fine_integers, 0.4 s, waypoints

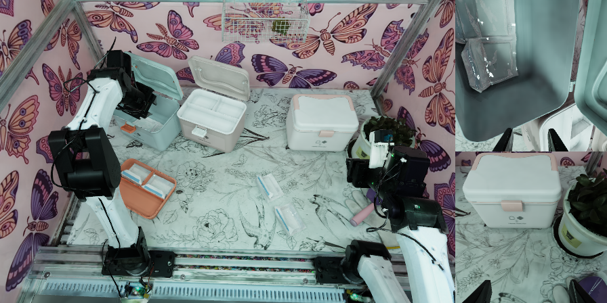R 242 -312 211, 82 0 -57, 1 -100 0, 70. L 450 316 186, 46 -19 -87, 76 -42 49, 29. Camera -161 37 842, 56 3 -83, 4 -100 -1
24219,-31219,21113,-27787,-82,-14615,6951,44969,31636,18611,23082,13870,4243,2922

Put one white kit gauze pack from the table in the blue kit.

24208,-31228,21103,-27796,-60,-14598,6967,35039,16622,18091,25047,11495,4755,3040
